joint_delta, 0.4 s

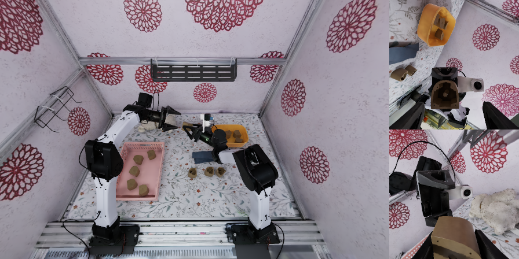R joints 22 118 60 70 -36 41, 449 -8 222, 50 85 16, 77 -34 -54, 45. L joints -11 130 122 -46 69 -65, 474 47 243, 2 -95 -30, 45 -26 85, 71. Camera -52 -41 799, 64 -1 -77, -1 -100 0

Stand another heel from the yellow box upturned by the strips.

R503497511528506501485 L499500500504500497501
